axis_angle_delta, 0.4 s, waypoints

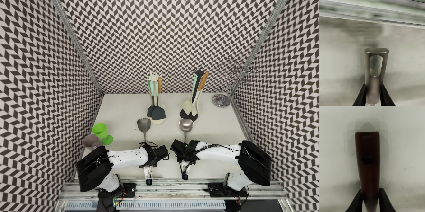R 160 -87 21, 16 0 -99, 17 99 2, 21. L 143 147 22, 22 17 -96, -14 98 15, 20. Camera -111 57 883, 63 1 -78, 0 -100 -2

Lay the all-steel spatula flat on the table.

right position: -0.2 -0.5 -0.1; rotation: -0.90 0.42 0.08 1.9; gripper: 0.0
left position: 0.0 0.0 0.0; rotation: -0.71 0.68 -0.19 0.3; gripper: 0.0
